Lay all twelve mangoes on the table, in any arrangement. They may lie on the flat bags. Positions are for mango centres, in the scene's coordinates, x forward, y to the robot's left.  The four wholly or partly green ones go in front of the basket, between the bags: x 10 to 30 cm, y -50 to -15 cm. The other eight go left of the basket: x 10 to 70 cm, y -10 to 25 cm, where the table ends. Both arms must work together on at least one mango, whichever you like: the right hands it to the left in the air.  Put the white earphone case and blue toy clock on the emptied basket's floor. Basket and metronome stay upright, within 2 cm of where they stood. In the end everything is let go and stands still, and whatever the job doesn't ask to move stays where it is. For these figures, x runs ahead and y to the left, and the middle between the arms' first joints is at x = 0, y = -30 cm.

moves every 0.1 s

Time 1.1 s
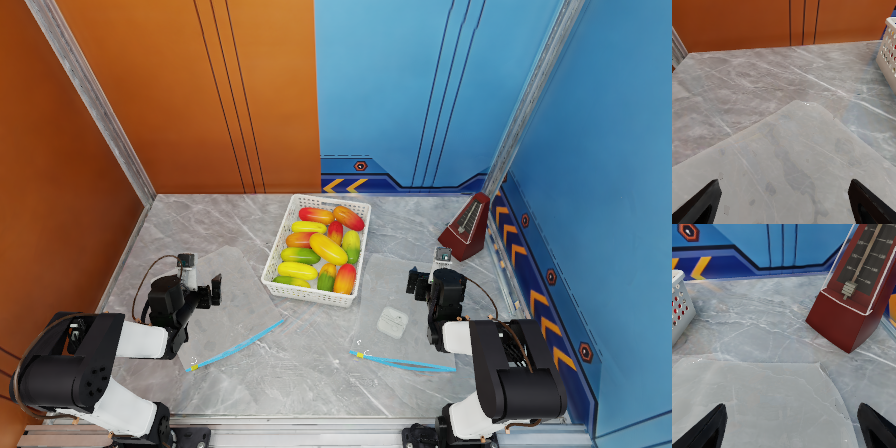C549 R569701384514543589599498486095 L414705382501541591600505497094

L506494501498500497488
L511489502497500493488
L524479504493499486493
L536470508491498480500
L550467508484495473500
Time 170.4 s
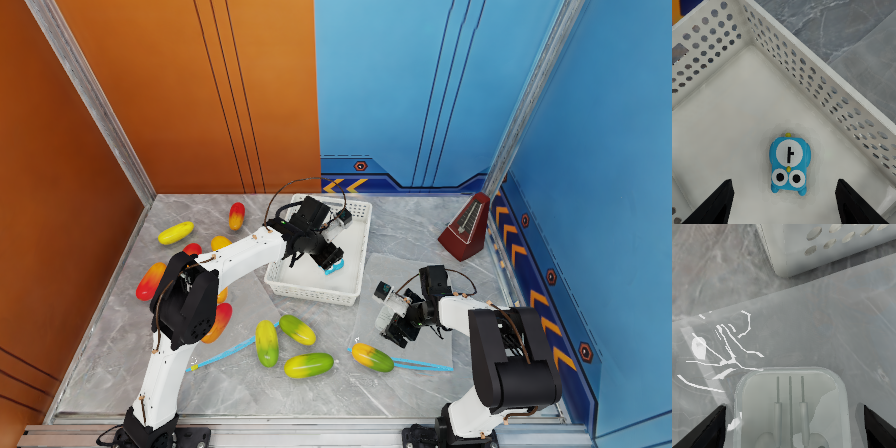C549 R540721358453584528550499586092 L501699401540580545563512423076

L500504500
L501502501
L501502501
L501502501
L500502501
L501502501
L501502501
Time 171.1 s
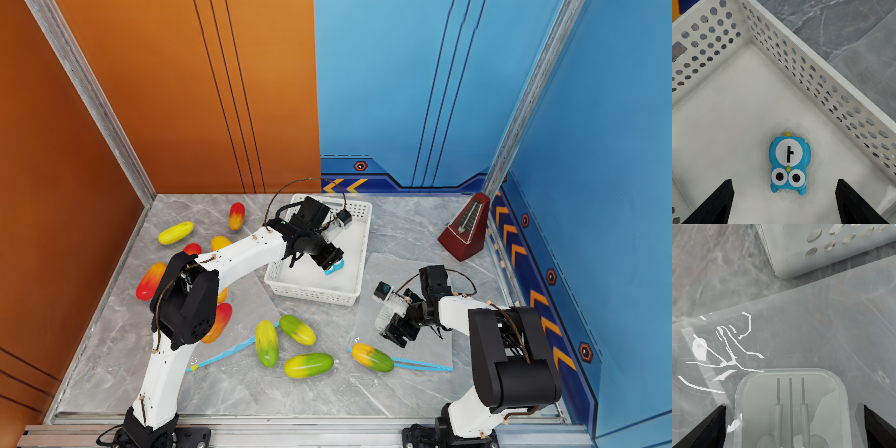C549 R539721358452583528550500587092 L501699401540580546563512423076

L501502501
L500502501
L500502501
L500502500
L500502500
L500502500
L500502500
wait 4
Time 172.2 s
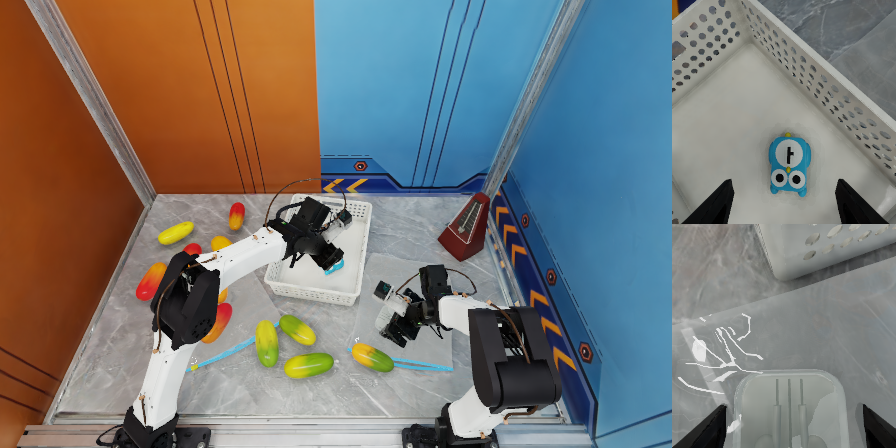C549 R539721358452583528550500587092 L501700401540580545563512423076

R500500499500500499466
R500500499500500499466
R500500499500501499483
R501500500500501499490
R501500500500500499490
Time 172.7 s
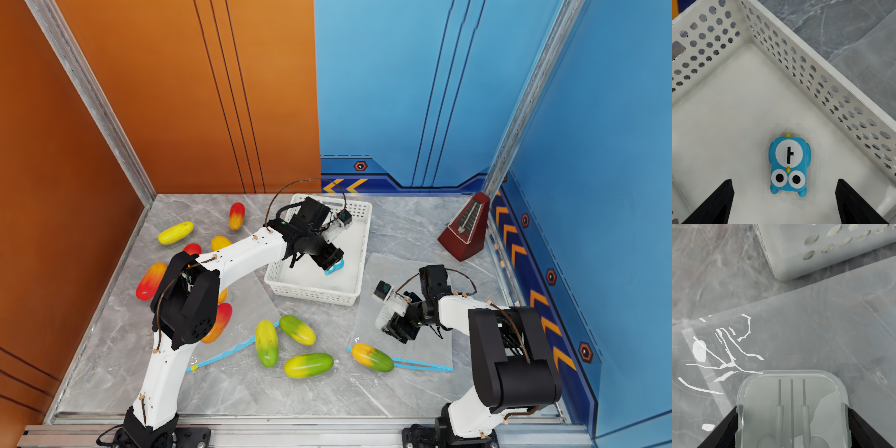C549 R539721358452583528550500586069 L501700401540580545563512423076

R501500500500500499490
R501491503 L494493498
R501482506 L488487495499498500500
R500464512 L475479489498496500500
R500450516 L461469484498493500500
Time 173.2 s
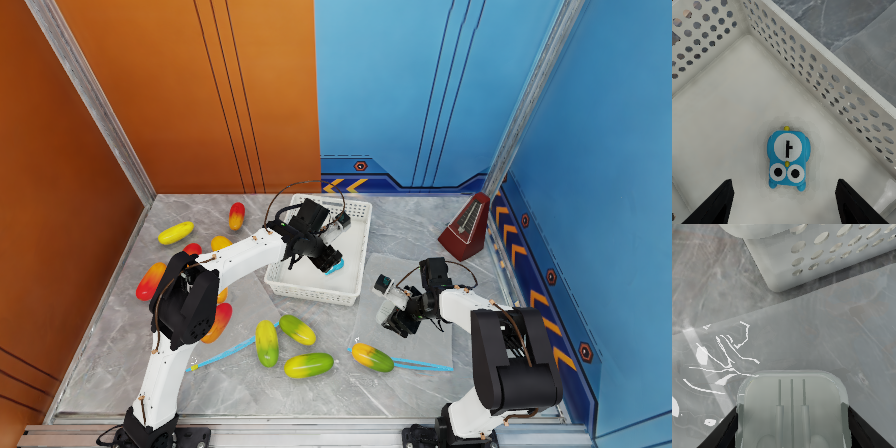C549 R539715362453583528551500586069 L498701399538582544563511423076

R497437516501501500490 L443457479498489499500
R495433511498502499490 L434449477499486498500
R489430504495504498490 L427454474499484497500
R485428500493506497490 L425464471498482498500
R476435508492510496490 L423476468496481499500
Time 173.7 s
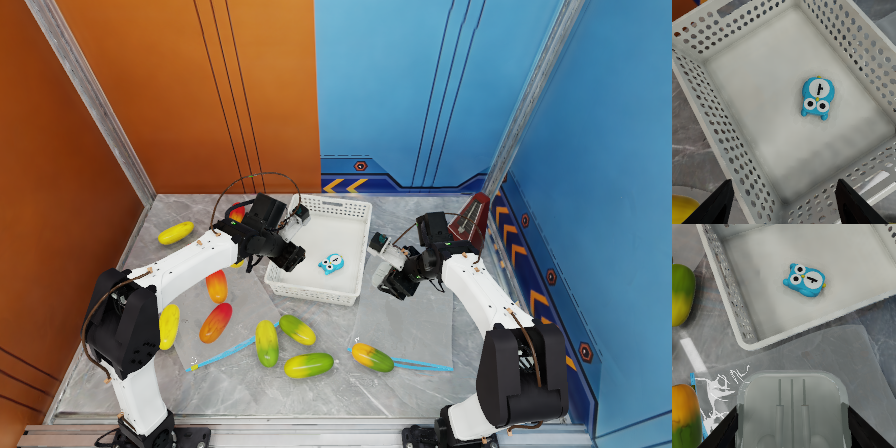C549 R533685371454583533552495585069 L473687390532582548576508436076

R470444517491514496490 L423481467495480499500
R463469533491518496490 L422484466495478499500
R462493545490522496490 L422484466496477499500
R463514553492525497490 L422487465496475499500
R463520560496526498490 L422489464496474498500
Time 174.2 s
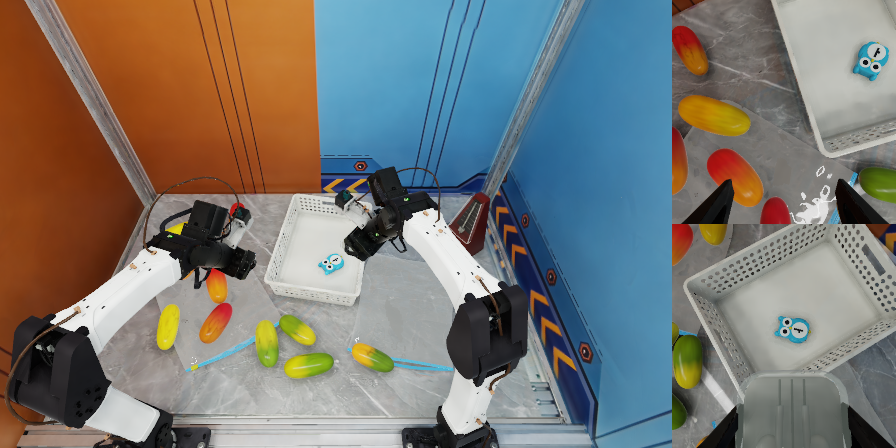C549 R514673387463586534566499575069 L442681379519583552592505460076

R464522563500527500490 L422493463495472498500
R462521568504527502490 L423495462495471498500
R465522566506525504490 L428498463495471498500
R469524562507523504490 L433500463495472498500
R476528553507519504490 L447501468495477498500
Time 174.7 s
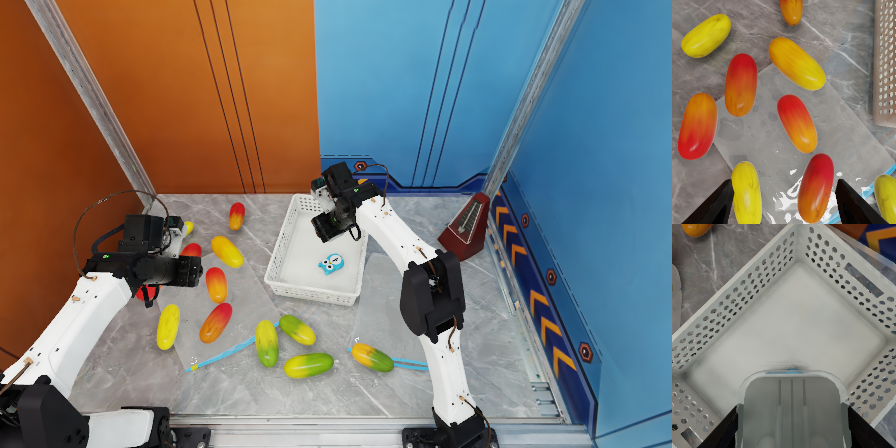C549 R498686408472587542583500556069 L412679368501584554600501497076

R480530547507517504490 L458501472496481499500
R485535538507513503490 L477501480497488499500
R487538534507510503490 L490501485498494499500
R490542529507507503490 L497500489498497500500
R493547525506505502490 L498500490
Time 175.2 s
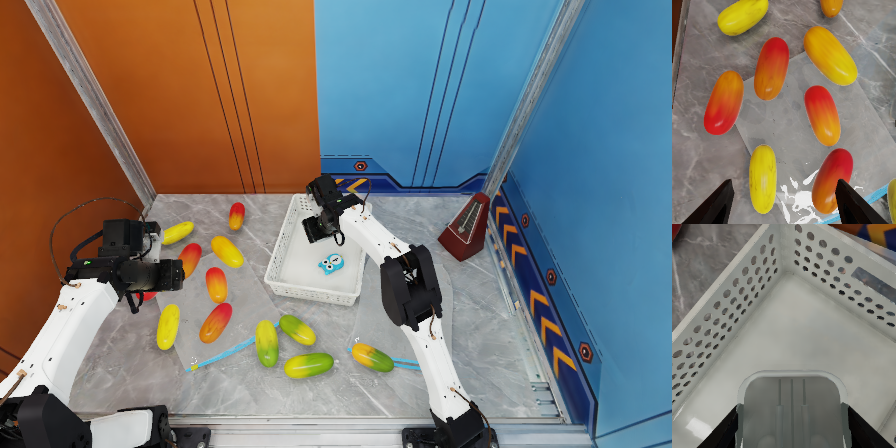C549 R492701418475585547589501545069 L405679364496586551600500509076

R496546519505503501490 L498500490
R497542517505502500490 L498499491
R497532515505502501490 L498499492
R497524515505501501490 L498500495
R498520513505501501490 L499501497
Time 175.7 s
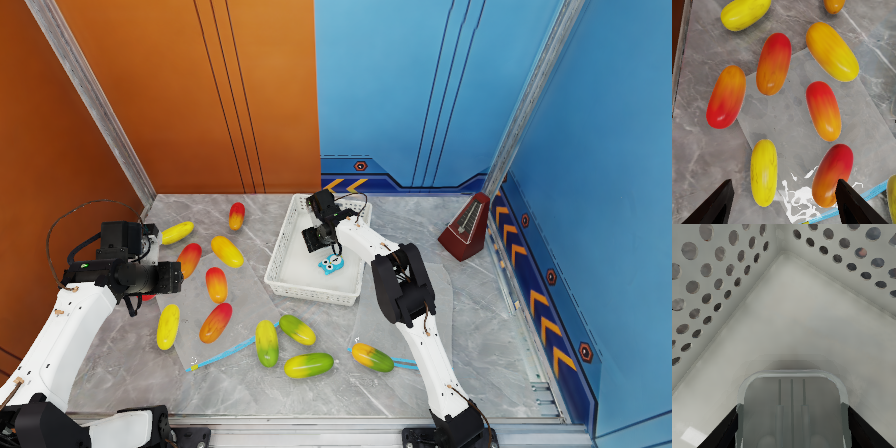C549 R491714421476584548590501544069 L405679362495586551599500510076

R499519511504501500490 L499501499
R500516509503501500490
R501514508503501499490
R502511507
R502509506
